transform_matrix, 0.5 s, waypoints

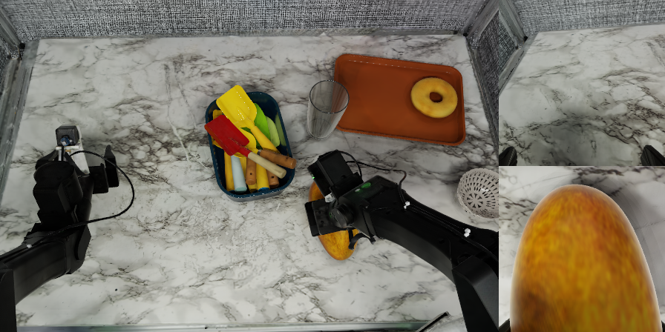R 271 -177 28, 24 -2 -97, 19 -98 7, 79. L 390 328 105, 90 15 -42, 10 -99 -12, 91. Camera 8 7 881, 41 -1 -91, -3 -100 0
right matrix: 0.952 0.188 0.241 0.271 0.200 -0.980 -0.024 -0.177 0.232 0.071 -0.970 0.028; gripper: 0.079
left matrix: 0.432 0.102 0.896 0.390 -0.069 -0.987 0.146 0.328 0.899 -0.124 -0.419 0.105; gripper: 0.091

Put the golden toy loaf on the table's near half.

right matrix: 0.949 0.182 0.258 0.272 0.194 -0.981 -0.020 -0.178 0.249 0.069 -0.966 0.031; gripper: 0.060
